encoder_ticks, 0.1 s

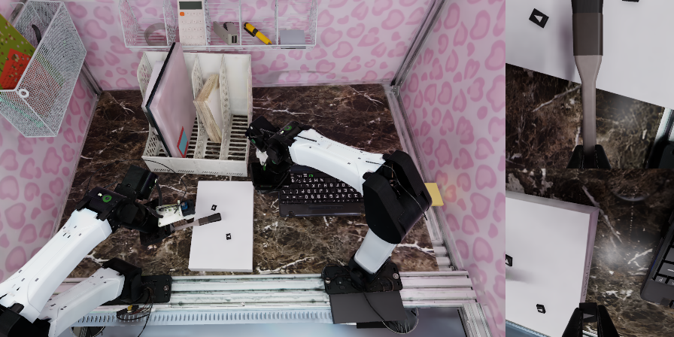R joints 40 97 73 -56 -14 37, 232 -52 110, -5 28 -96, 8 -95 -29, 12. L joints -24 54 38 -62 14 51, 135 195 100, 8 -31 -95, -97 -22 -1, 10. Camera -137 -27 875, 50 0 -87, -4 -100 -2
2507,3153,2879,1407,1890,2464,12,1771,2659,2482,1347,2210,2631,10

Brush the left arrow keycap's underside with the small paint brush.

2448,3186,2905,1358,1949,2415,7,1782,2644,2460,1319,2208,2663,0
